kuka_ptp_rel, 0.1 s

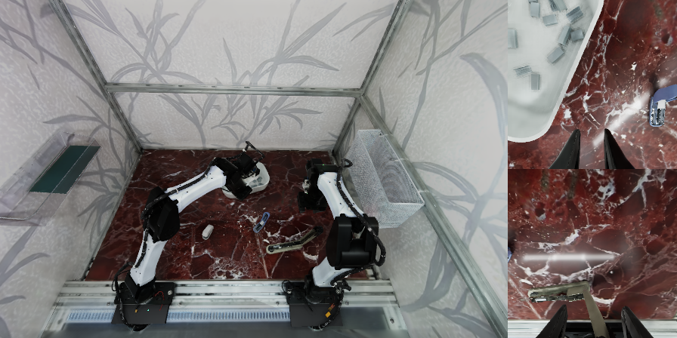R joints 0 92 75 -75 0 0, 275 -305 136, -2 0 -100, -1 -100 0, 50. L joints -43 126 115 -61 0 2, 364 -37 116, 21 -19 -96, -71 -70 -1, 23. Camera -130 -64 901, 63 -2 -78, -1 -100 3

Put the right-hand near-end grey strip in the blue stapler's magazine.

R: GRIP(50.4)
L: PTP_REL {A1 1.58, A2 2.29, A3 4.22, A4 -2.54, A5 0.59, A6 1.97}
L: GRIP(23.7)
